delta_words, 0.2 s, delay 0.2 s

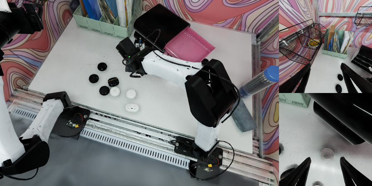R 3 620 408, 4 84 54, 100 0 -8, 69. L -330 309 402, 4 27 96, 100 0 -4, 72. Camera 696, 0 92 39, 100 0 0

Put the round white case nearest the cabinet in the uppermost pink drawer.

R right 3 down 1 away 1 cw 1 tipright 1 open 1 L tipaway 0 open 1
